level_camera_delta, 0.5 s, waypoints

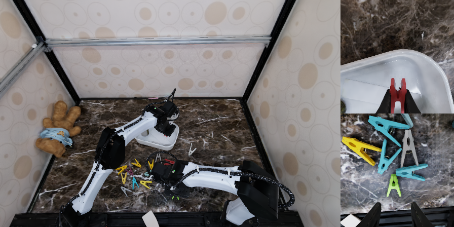R 26 822 239, 1 100 8, 100 0 -10, 44. L -16 827 559, 19 95 27, 83 0 -56, 16. Camera 883, 0 77 64, 100 0 0

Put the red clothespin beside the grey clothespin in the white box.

R495493505505502500499 L499514507505499498484
